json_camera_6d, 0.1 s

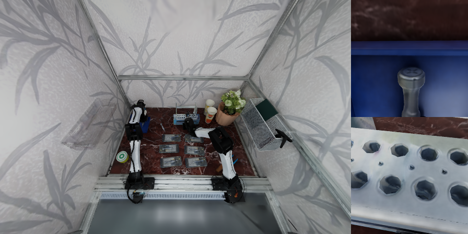R 105 57 1042, -14 -27 95, 98 -13 11, 16. L -326 51 1086, -10 54 84, 99 13 3, 13. Camera 895, 0 -63 -77
{"right": {"position": [0.105, 0.057, 1.042], "rotation": [-0.097, -0.953, -0.287, 0.985, -0.133, 0.110], "gripper": 0.016}, "left": {"position": [-0.326, 0.051, 1.086], "rotation": [0.094, -0.833, 0.546, 0.991, 0.131, 0.030], "gripper": 0.013}}

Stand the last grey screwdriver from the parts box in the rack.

{"right": {"position": [0.110, 0.062, 1.002], "rotation": [-0.089, -0.953, -0.289, 0.986, -0.125, 0.109], "gripper": 0.015}, "left": {"position": [-0.324, 0.026, 1.053], "rotation": [0.094, -0.856, 0.508, 0.991, 0.132, 0.038], "gripper": 0.008}}
